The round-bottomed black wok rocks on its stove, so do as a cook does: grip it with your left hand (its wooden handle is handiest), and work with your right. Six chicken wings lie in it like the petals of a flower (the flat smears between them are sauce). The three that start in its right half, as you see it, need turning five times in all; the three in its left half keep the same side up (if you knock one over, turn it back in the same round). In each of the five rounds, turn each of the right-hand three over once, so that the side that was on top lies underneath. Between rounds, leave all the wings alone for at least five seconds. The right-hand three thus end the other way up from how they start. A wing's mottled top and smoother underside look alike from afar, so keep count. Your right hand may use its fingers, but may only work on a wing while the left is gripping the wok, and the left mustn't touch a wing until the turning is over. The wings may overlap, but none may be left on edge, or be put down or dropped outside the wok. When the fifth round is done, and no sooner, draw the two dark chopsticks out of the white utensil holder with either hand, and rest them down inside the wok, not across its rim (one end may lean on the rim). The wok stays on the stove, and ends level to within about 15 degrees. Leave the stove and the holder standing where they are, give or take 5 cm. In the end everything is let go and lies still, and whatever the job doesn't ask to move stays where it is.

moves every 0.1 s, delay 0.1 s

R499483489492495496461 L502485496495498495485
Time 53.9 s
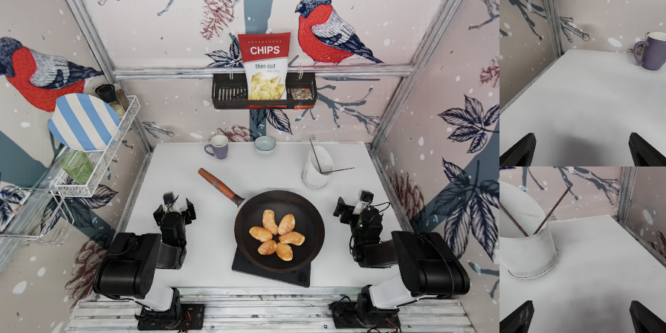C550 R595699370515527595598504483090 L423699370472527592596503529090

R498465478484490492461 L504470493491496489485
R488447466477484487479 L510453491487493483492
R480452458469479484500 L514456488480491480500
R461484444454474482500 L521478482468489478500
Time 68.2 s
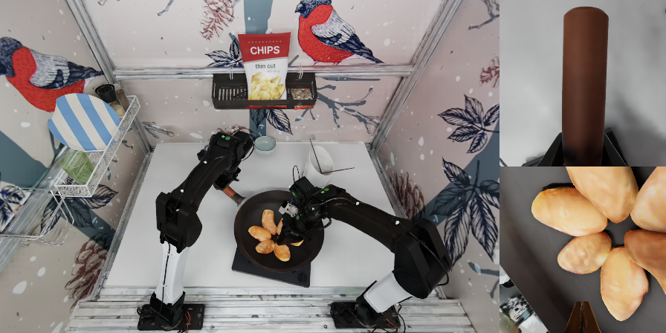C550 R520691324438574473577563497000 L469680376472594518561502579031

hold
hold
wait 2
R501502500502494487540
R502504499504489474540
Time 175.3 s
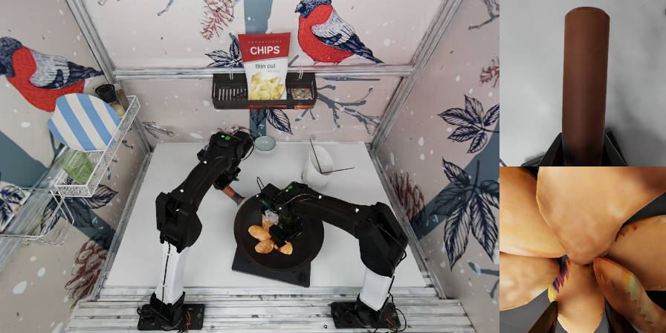C550 R526704329498599485577511562044 L469680376472594518560502580031

R502508499
R503506499
R503506499
R503506499
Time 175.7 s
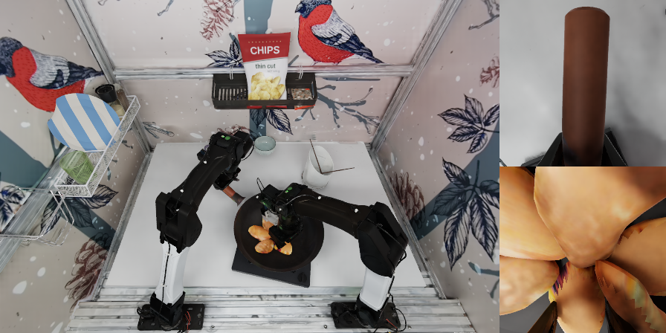C550 R526705329498599485577511563044 L469680376472594518560502580031

R502505499
R502505500
R503504500
R503504500
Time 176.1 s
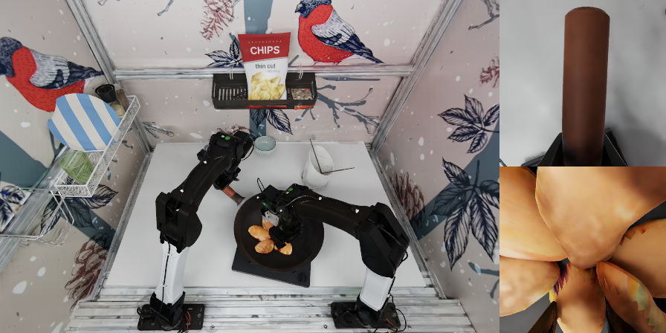C550 R526706329496599486577512563044 L469680376472594518560502580031

R503503500
R504502500
R505502501
R504501500
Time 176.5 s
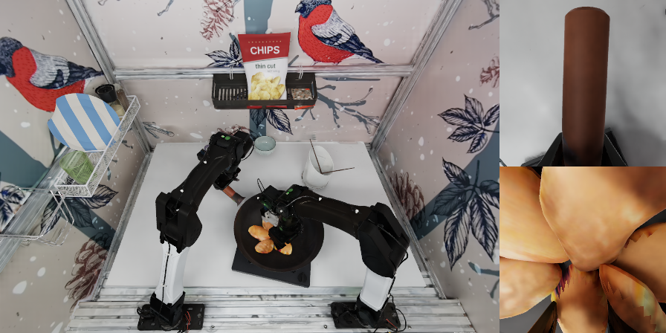C550 R525706329495599486576513563044 L469680376472594518560502580031

R504501500
R504501500
R504501500
R504501500
R504501500
R504501500500500498494
R504501500500499498494
R503501500500499498488
R503501499499499498494
R503501499499500498488
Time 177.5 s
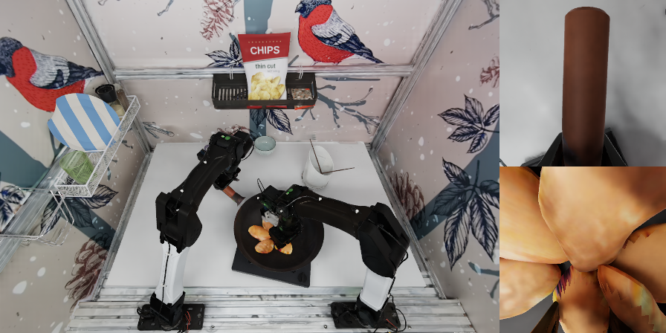C550 R525706329495599486576512564039 L469680376472594518560502580031

R503502498499500498488
R503502498499500498494
R504505496497500498488
R504505496497500498494
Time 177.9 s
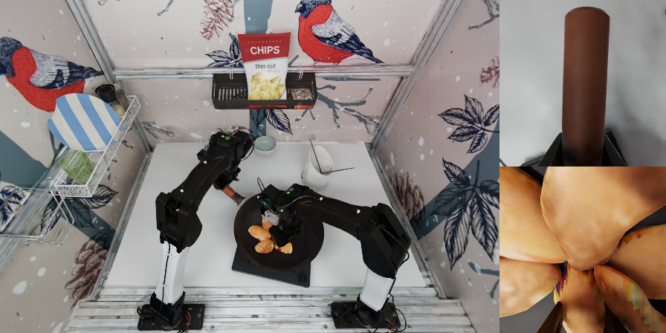C550 R525705330495599488576511564033 L469680376472594518560502580031

R503505496497500498494
R503505495497499498494
R503504495497499498504
R503503496497499498500
R503502496497500498500
R502496497497500498500
R501491498497499498500
R500484500497499498500
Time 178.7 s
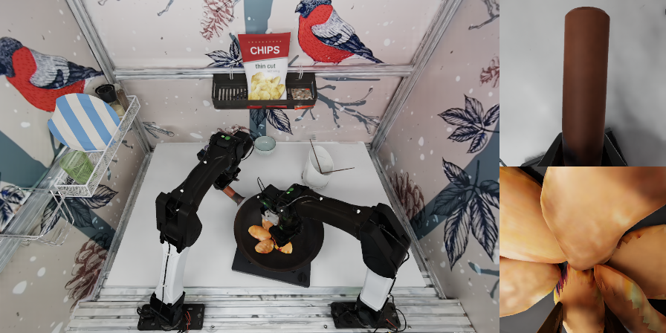C550 R525705330495599488576511564033 L469680376472594518560502580031

R498477500497500499500
R496478499
R493481499498501503500
R490485499498501505500
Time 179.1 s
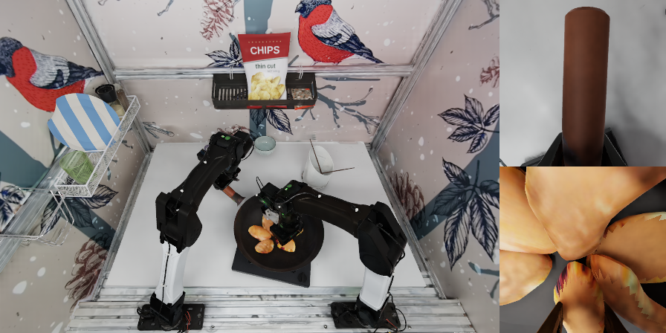C550 R528703330503599487576506565033 L469680376472594518560502580031

R488487500498501506500
R487487501499501507500
R486488501499501508500
R486489500499501508500
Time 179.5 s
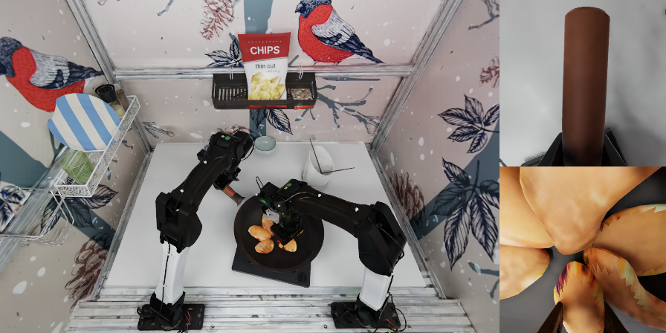C550 R528702330504599487576505565033 L469680376472594518560502580031

R490492499499501506500
R493495498499501505500
R496496498499500503500
R497497499
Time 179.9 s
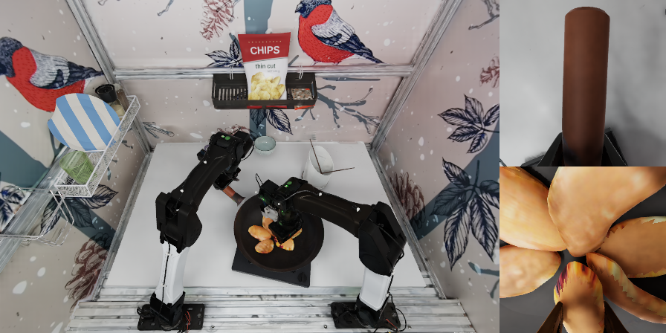C550 R526700330500599486576509564033 L469680376472594518560502580031

R498497500
R499498501
R500498501
hold
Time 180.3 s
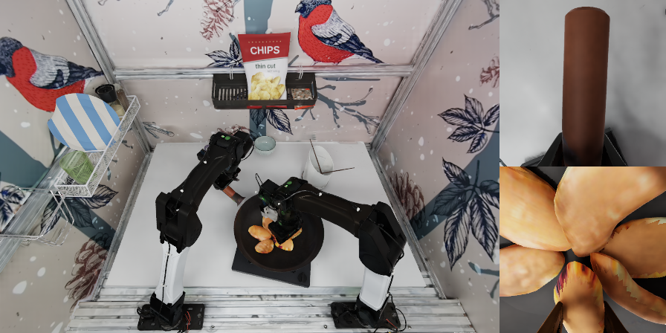C550 R525700330499599485576510564033 L469680376472594518560502580031

hold
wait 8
R501497501506498494500
R501494502513496489500
R502491502519494482500
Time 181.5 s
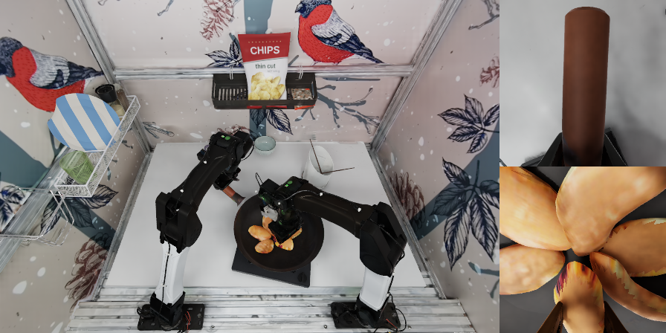C550 R525699331500599488575508565033 L469680376472594518560502580031

R503490501523493478500
R508495501525494475500
R514502501526495473500
R516508502525496472500
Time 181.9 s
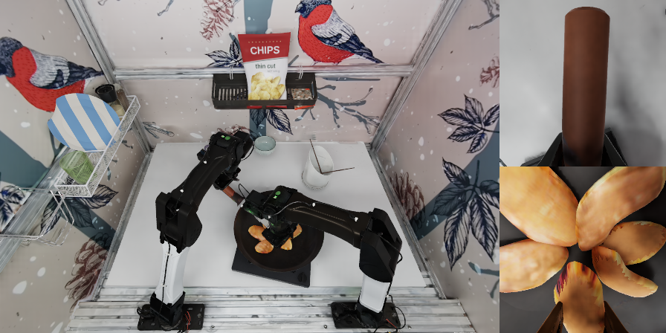C550 R524696329514599507568485572033 L469680376472594518560502580031

R517513502523497472500
R516515503516499478500
R515513504511501484500
R513509505507502490500
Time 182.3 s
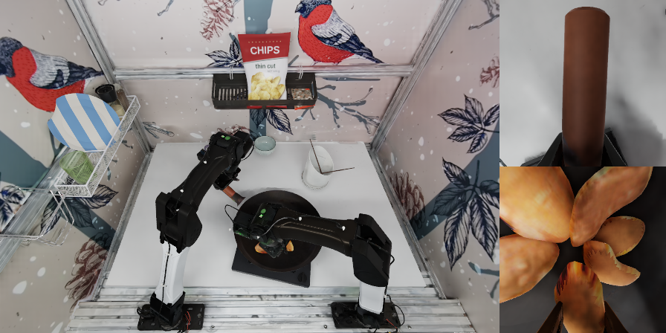C550 R525697328532590528557458570032 L469680376472594518560502580031

R511508503505502492500
R510509501503501492500
R509509500502501492500
R507508500501501494500
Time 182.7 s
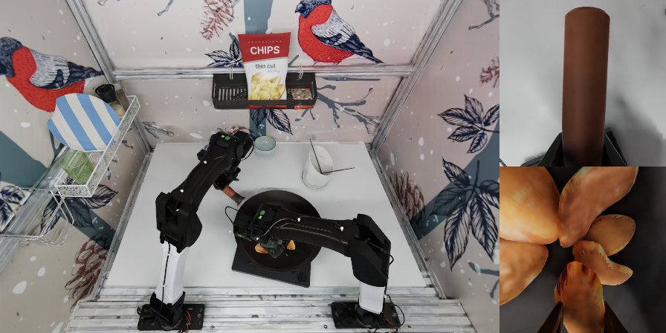C550 R526697329536588532557452567032 L469680376472594518560502580031

R504507499500500496500
R502503499
hold
hold
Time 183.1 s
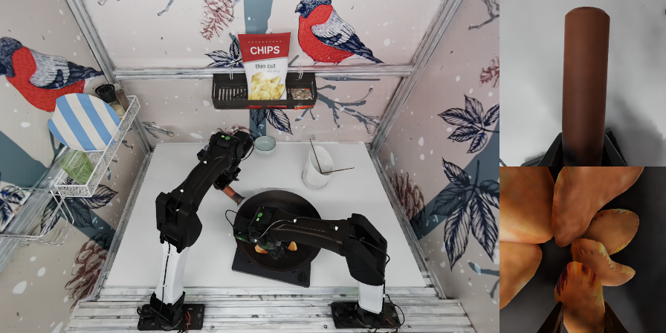C550 R528699329541585533554449566032 L469680376472594518560502580031

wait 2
R501507498
R503513496
R499511495
R492504496
R486500495
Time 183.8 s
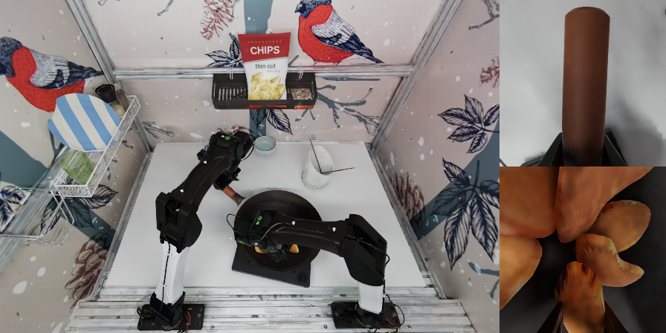C550 R530701328543584532552448567032 L468680376472594518560502580031

R484499494
R482500492500501503500
R482502490499501504500
R488499493499502503500
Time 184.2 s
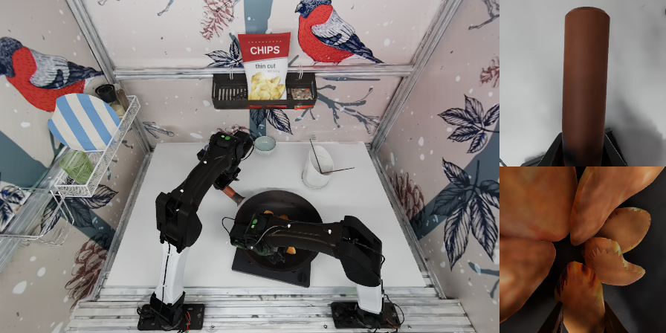C550 R527701327543584535551446567032 L468680376472594518560502580031

R494496498498502503500
R492487501495503506514
R489478503493504509500
R493472507487496507511
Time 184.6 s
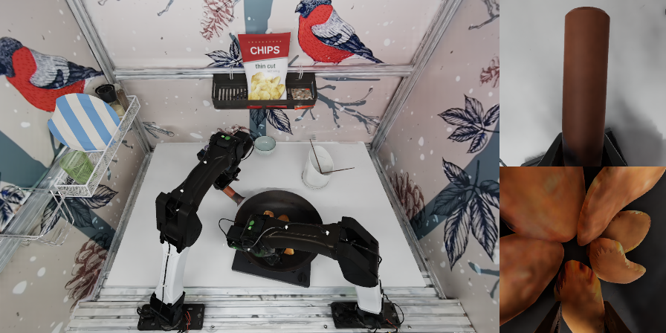C550 R525700326542584535552446566036 L468680376472594518560502580031

R501472510481486503500
R512480517475475499500
R516484522472467499500
R517492525471462501500
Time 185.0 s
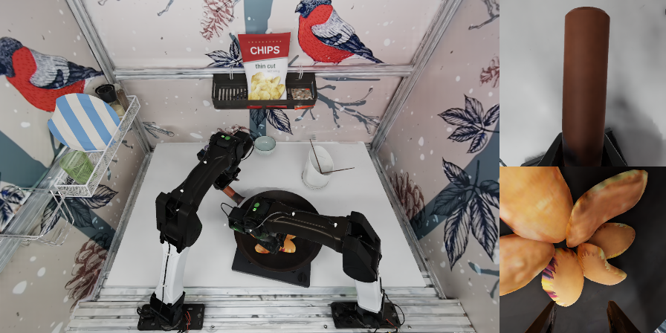C550 R525694331538589525546459579047 L468680376472594518560502580031

R515497526471458503500
R510505521474458506500
R504511516476459509500
R497509508483470509500
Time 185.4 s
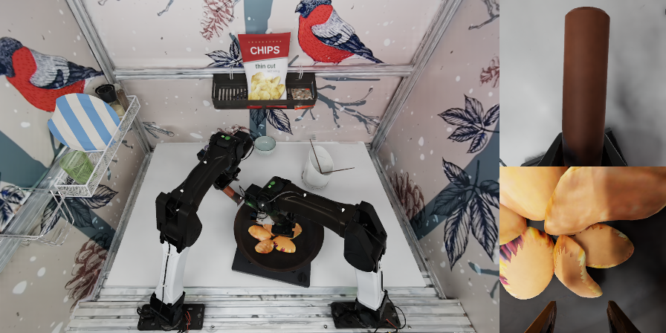C550 R533695340536593511515483597047 L468680376472594518560502580031

R493503503490480509500
R491498501495489509500
R492497500497494508500
R493496500498497507500
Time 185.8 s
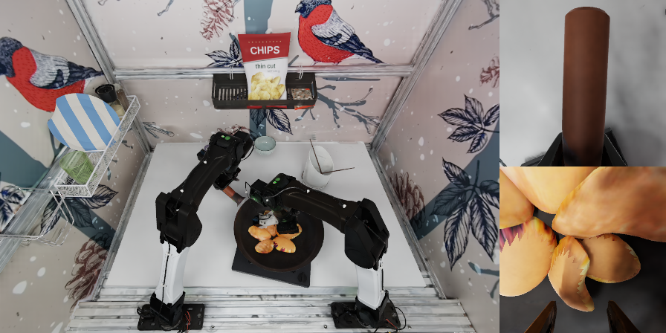C550 R535697342533594507497493600047 L468680376472594518560502580031

R494496500499498507500
R495495500500499506500
R497495500500500504500
R499496501
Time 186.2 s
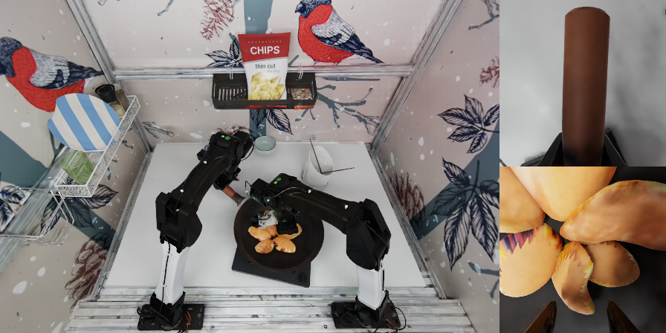C550 R533697341529596507494495600047 L468680376472594518560502580031

hold
hold
hold
hold
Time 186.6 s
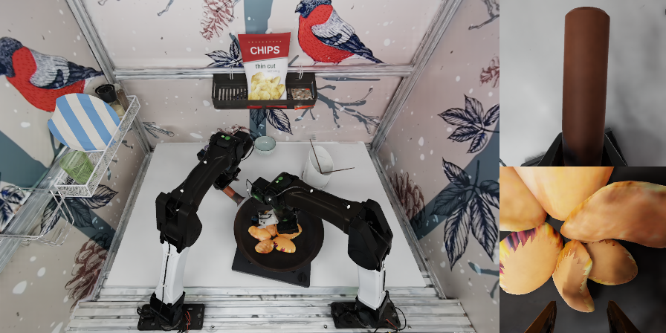C550 R533697341527596506494495600047 L468680376472594518560502580031

hold
R497493495498510504500
R494487490495521509500
R490491479491532512500
R488498470487540513500
R489509467485541512500
